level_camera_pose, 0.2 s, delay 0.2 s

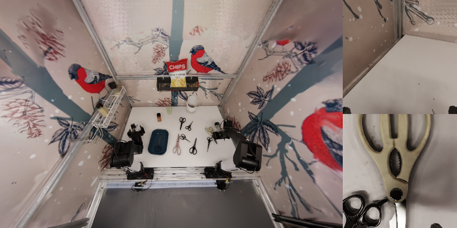R 420 839 419, -7 94 32, 99 2 16, 54. L -342 777 470, -44 20 88, 90 3 44, 86. Camera 894, 0 77 64, 100 1 0
R605710355493594532599502516054 L414694367456520588590503544086

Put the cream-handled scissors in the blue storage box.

R603710358490592538598501522054 L414694368456520588590503544086
